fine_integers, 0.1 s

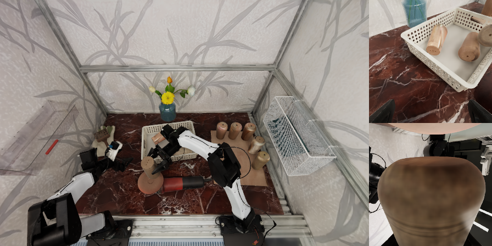R 206 105 232, -66 75 -9, -75 -66 1, 62. L 328 274 127, 68 -56 -47, -63 -78 1, 95. Camera -91 -45 878, 64 -1 -76, -4 -100 -1
20584,10549,23181,-18010,8245,16534,6210,32848,27350,12674,22962,-8023,13707,9465

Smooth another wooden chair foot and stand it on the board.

20653,10580,22498,-18052,8381,16542,2178,32837,27336,12672,22957,-8018,13677,9480
